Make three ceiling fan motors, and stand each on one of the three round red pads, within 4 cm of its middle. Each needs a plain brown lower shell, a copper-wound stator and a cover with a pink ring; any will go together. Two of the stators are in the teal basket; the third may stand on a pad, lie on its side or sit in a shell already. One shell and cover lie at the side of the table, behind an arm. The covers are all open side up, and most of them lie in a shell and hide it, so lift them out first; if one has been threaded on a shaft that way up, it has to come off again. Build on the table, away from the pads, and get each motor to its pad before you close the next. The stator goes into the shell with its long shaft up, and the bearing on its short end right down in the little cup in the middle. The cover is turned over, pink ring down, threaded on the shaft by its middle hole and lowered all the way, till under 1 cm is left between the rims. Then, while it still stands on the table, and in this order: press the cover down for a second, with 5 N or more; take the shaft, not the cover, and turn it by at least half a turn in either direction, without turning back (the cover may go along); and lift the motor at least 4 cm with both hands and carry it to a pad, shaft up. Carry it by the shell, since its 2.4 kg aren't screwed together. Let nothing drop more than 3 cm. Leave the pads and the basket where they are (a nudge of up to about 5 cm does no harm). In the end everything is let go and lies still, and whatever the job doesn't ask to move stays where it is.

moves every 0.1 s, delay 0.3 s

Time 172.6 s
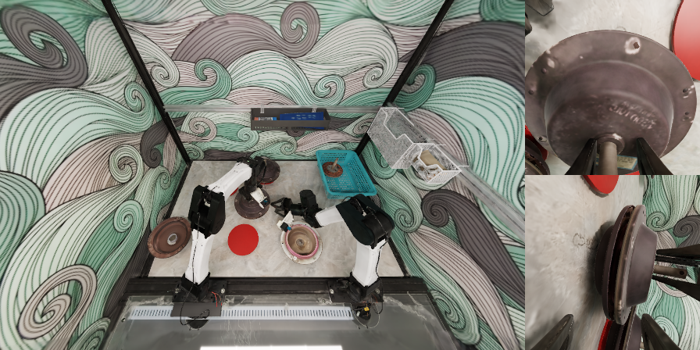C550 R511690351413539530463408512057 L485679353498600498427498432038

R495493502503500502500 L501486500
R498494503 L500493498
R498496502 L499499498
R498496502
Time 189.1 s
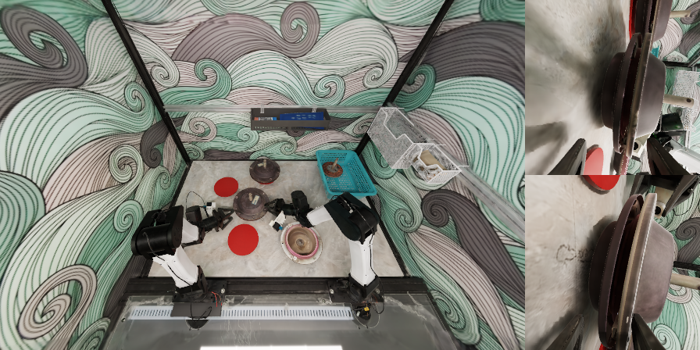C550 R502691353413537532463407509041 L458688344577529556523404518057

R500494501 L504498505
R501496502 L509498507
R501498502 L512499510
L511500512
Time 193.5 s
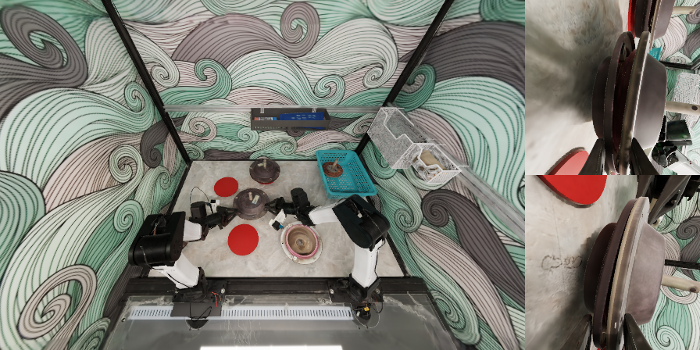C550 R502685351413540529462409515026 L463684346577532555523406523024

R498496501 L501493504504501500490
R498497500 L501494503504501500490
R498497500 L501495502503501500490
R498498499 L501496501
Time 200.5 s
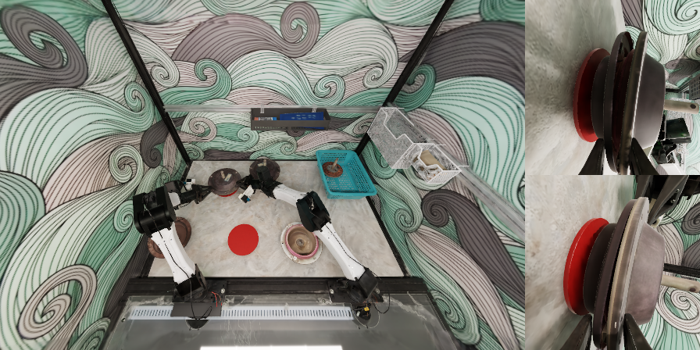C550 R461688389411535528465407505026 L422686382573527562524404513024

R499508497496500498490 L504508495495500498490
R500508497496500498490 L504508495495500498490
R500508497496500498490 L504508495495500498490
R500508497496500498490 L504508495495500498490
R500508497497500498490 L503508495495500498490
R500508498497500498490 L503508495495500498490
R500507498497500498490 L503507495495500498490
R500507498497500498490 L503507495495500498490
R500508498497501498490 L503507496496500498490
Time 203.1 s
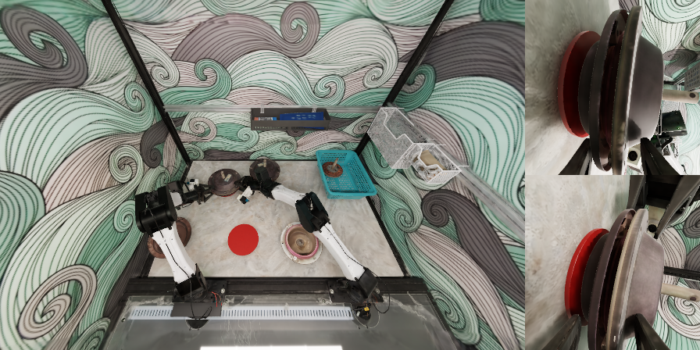C550 R459689387410536526464407507045 L427686380578524558521403513045

R530488494 L472490484500498502500
R533476495 L472483482
R537471496 L481475485503502504510
R538465496 L489470487504503505510
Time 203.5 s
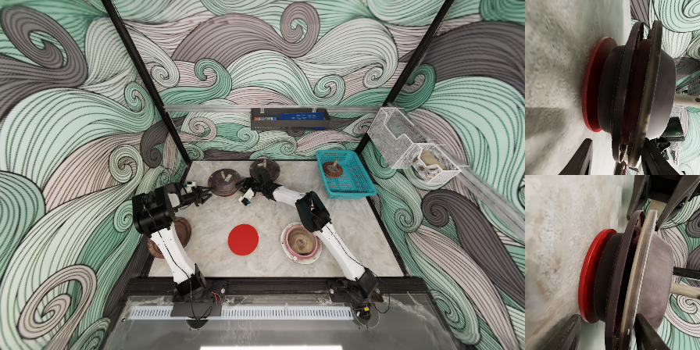C550 R463691385411537526464407508046 L420689377574528561520404520045

R539457495503499503500 L502466489503505508506
R537448495504499505500 L508462492503505511500
R533445495505499506500 L510462495502505513500
R534449496504501506500 L510464494501504516500
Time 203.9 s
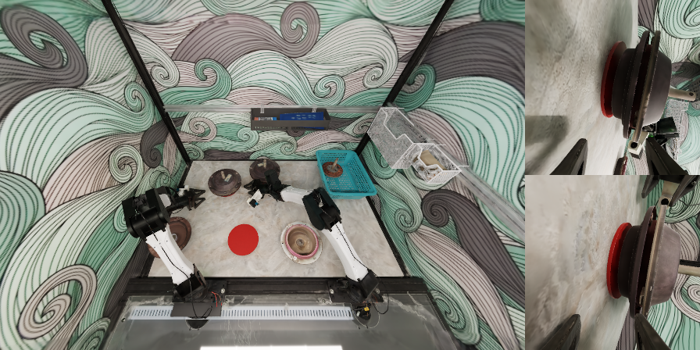C550 R477693383414544527459410515046 L415687372574532560522405523055

R537456496502502505500 L511467492500504517500
R539460496500503504500 L511469489499504518500
R541462498498505504500 L509473486497503518500
R542462498497507504500 L507477483496503518500
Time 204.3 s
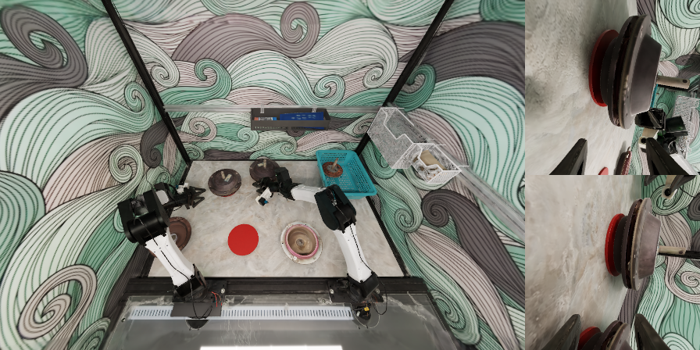C550 R490684381415544530460410518046 L418680370571541557533409525055

R542465497495508504500 L506479481495503518500
R542469497492510504500 L503482477495502519500
R543473498491511504500 L501483474494502520500
R538477498491511503500 L500484475495502519500
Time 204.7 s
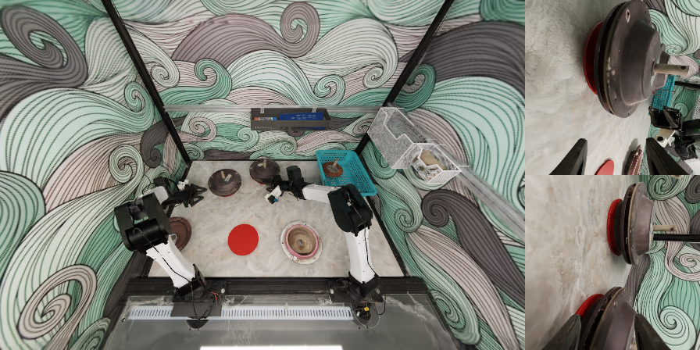C550 R504679381418544537463411525046 L420675366565555553548417528055

R540479500490512503500 L497487472493502519500
R541480501489514503500 L494491468492501520500
R534482501491512503500 L495493472493501517500
R536482501490514503500 L490494468492501518500
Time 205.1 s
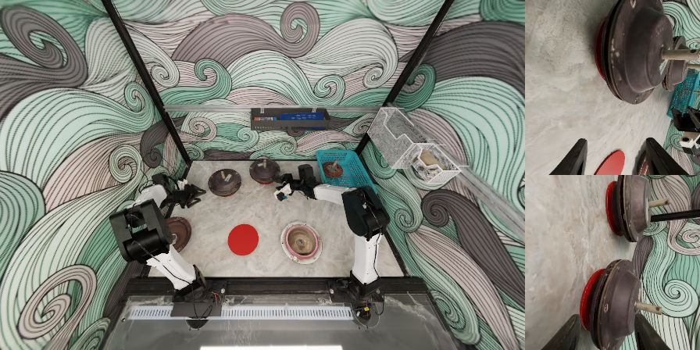C550 R517675381422547542468413537046 L420671360555569548561428533055

R538483502488516503500 L484494466491500520500
R529484500490512503500 L487494472493500516500
R533483502490514504500 L482495468491500517500
R535485501489515504500 L477498465490499518500
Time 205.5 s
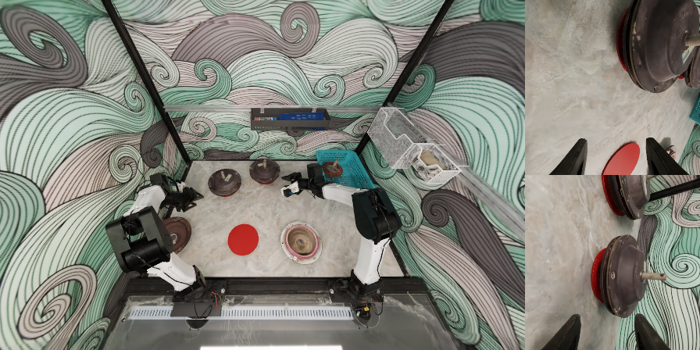C550 R529674382429551548475417550046 L417672352543581541571442540055

R528486500491512503500 L480498470492499515500
R529485501492513504500 L477498468491498515500
R529485501491514504500 L474499467490498515500
R526485501492513504500 L475499469491497514500
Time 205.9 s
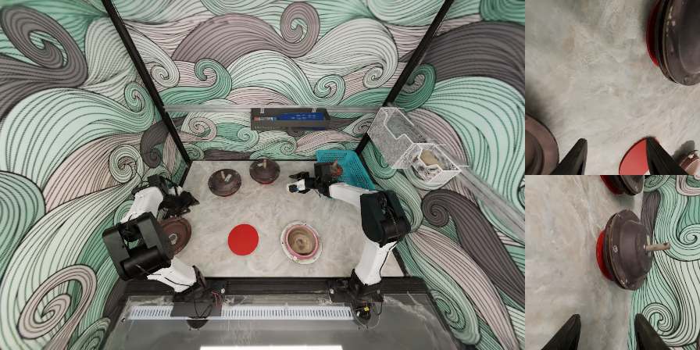C550 R539673384435555553485423562046 L412673344530590533577457547055

R529483502492514504500 L473501466489497514500
R529483503492514504500 L471502465488497513500
R527482503492514504500 L471502466489496513500
R529479505493515505500 L470505464488496511500
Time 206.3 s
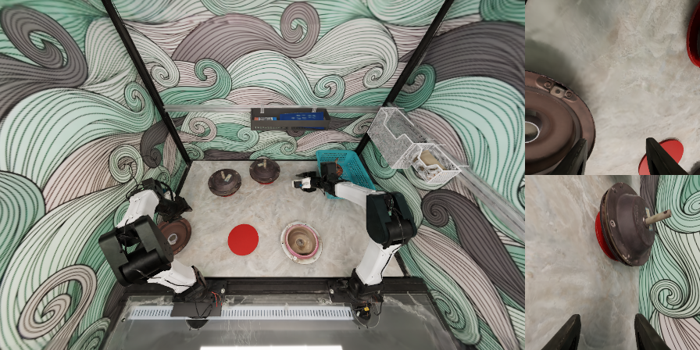C550 R547673385441559556495428570046 L405676336519595524579471553055

R529476507493515505500 L470508464487495510500
R527473508495514505500 L472507467488496509500
R530471509495516506500 L476508469488497507500
R533472509494518506500 L480509471488497505500
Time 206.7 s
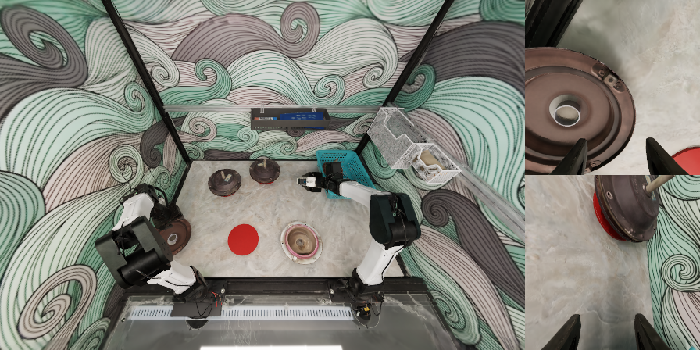C550 R555675385448564557505436577046 L397679328509598516578483560055

R536472510493521507500 L487506478491499504500
R538471511492522507500 L493502485494500503500
R538473511492522508500 L499499491496502502500
R538475510492522508500 L499498494497502501500
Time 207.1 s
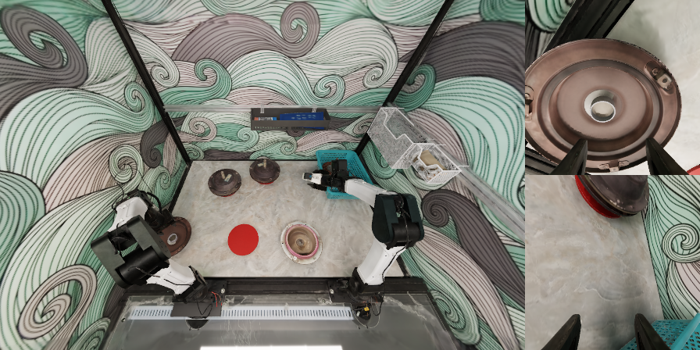C550 R566674388456568559523444580046 L388682320503600505574495567055

R538479510491523508500 L500498494
R537484509490523508500 L500498495
R536487511490523509500 L500498495
R536493511489523509500 L500498497
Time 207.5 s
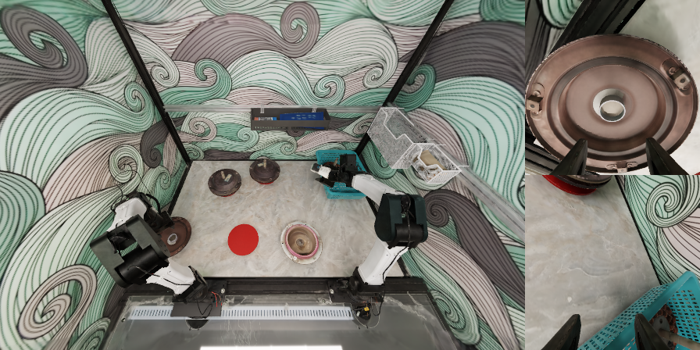C550 R578669391466570563544453576046 L388683319502600504575496566055

R536495511489523510500 L500498498
R536495511489523510500 L500498499
R535494513490523510500 L499498500
R534495514491524511500 L499498501
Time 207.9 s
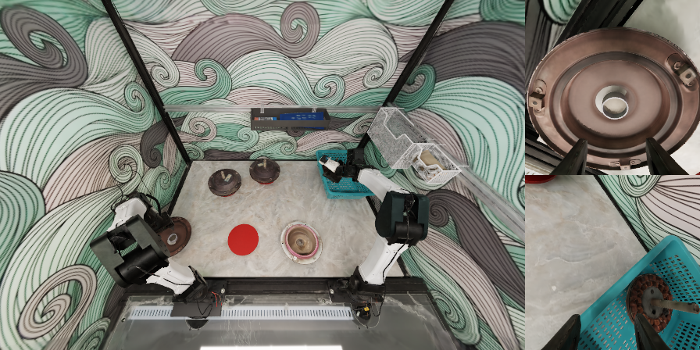C550 R588667395475573563561461569046 L388683318502600501576498565055

R532497516491524511500 L499498501
R531500517492524512500 L499498502
R530503520492523512500 L499498501
R529506522493523512500 L499498501
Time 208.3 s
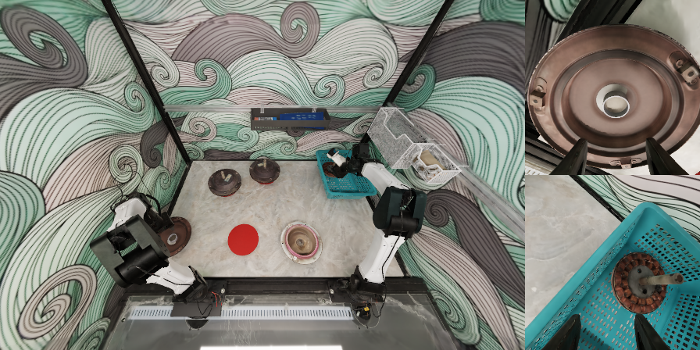C550 R599667400483577561578473556046 L388683317502600501576498565055

R520504515495517510500 L499498501
R514506513496514509500 L500498502
R510506512496512509500 L500498502
R509503517498511508500 L500498501
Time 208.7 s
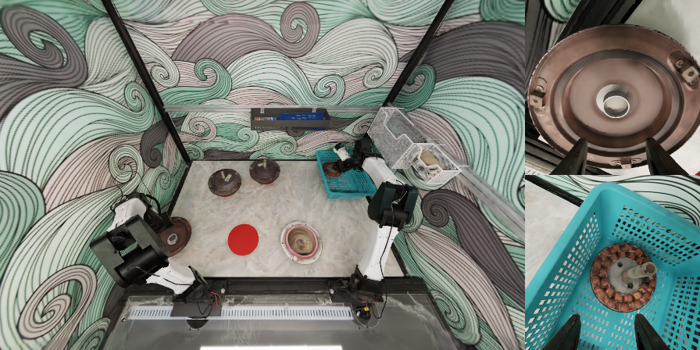C550 R607669407489580559591484539046 L388683317502600501576498565055

R509504514498509507500 L500498501
R507502507498507505500 L500498501
R506500506499505504500 L500498501
R504498506500504504500 L500498501
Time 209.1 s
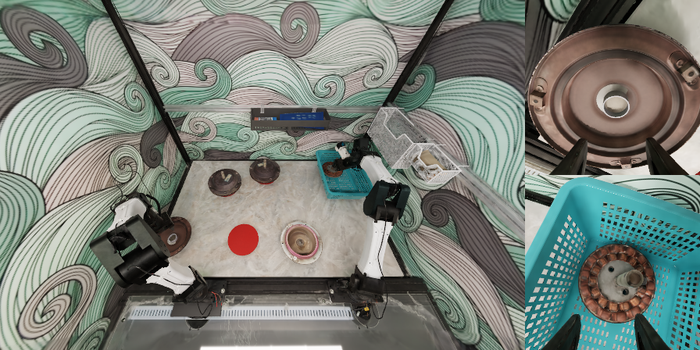C550 R610674413490581557596493528046 L388683317502600501576498565055

R504498508501504504500
R503500508501504504500
R503500508501503504500
R502499508501503503500
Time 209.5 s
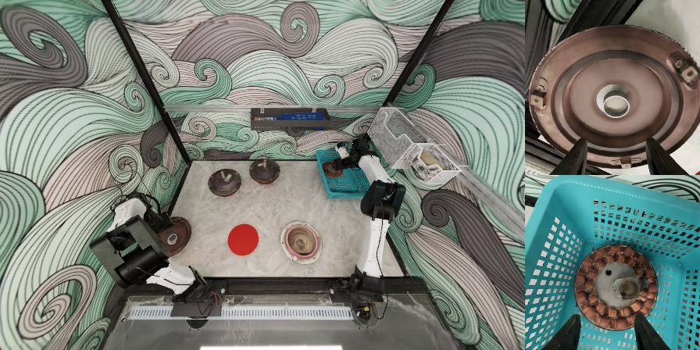C550 R610676414490582556597495524046 L388682317501600501576498565055

R502497507501502503500
R501494504
R501493503
R501493502
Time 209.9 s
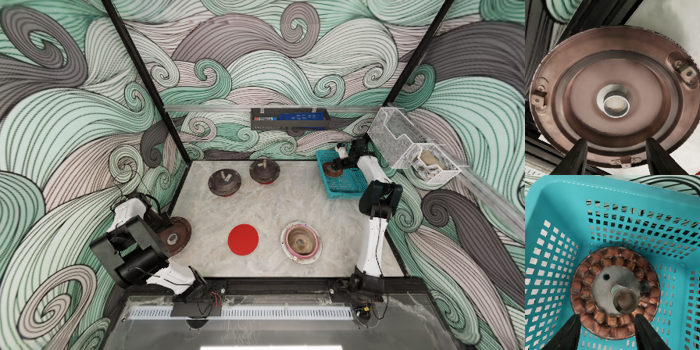C550 R610678416490582556598498521046 L388682317501600501576498565055

R501492502
R501493502
R501494502
R500497501
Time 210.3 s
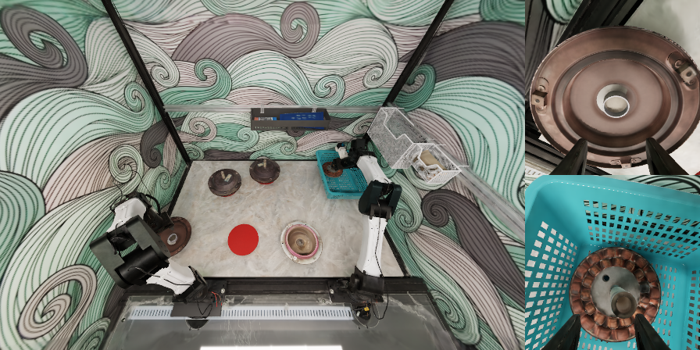C550 R611678416490582556598498520046 L388682317501600502576498565055

hold
hold
hold
hold
